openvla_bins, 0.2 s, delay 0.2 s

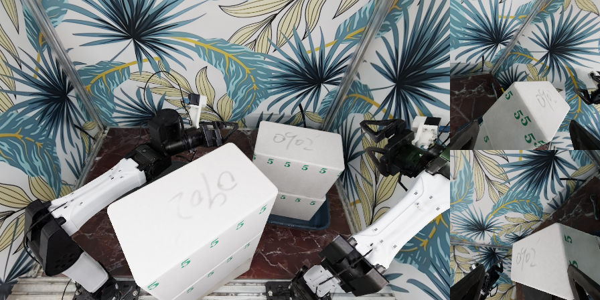R 361 -31 578, -35 -48 81, 50 64 59, 94. L 5 -69 672, 87 -33 37, 43 10 -90, 94. Camera 877, 2 -63 -78

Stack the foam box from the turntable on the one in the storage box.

done
